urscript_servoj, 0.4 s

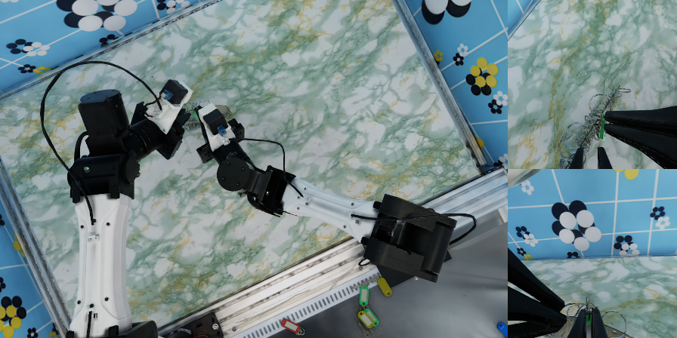R joints 45 117 67 38 35 15, 459 16 164, 97 16 -16, 14 -98 -15, 3. L joints -19 120 108 -44 31 38, 469 51 166, 27 -64 -72, -92 -39 0, 10. Camera 281 -23 815, 4 -2 -100, -42 -91 0
servoj([0.7825, 2.0346, 1.1751, 0.6624, 0.6035, 0.2660]) # right
rq_move(247) # right
servoj([-0.3243, 2.0977, 1.8784, -0.7603, 0.5488, 0.6624]) # left
rq_move(228) # left

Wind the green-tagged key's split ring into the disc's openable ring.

servoj([0.7850, 2.0288, 1.1832, 0.6754, 0.6055, 0.2673]) # right
rq_move(255) # right
servoj([-0.3212, 2.1017, 1.8729, -0.7693, 0.5620, 0.6620]) # left
rq_move(229) # left
